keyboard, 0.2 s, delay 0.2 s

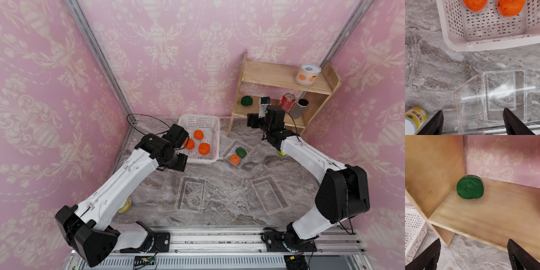R 280 536 572, -5 36 93, 100 -1 6, 81. L -124 578 315, -3 95 32, 98 9 -19, 71. Camera 798, 0 77 63, 100 0 0

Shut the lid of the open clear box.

L> a2 f4 s5 k1 x2
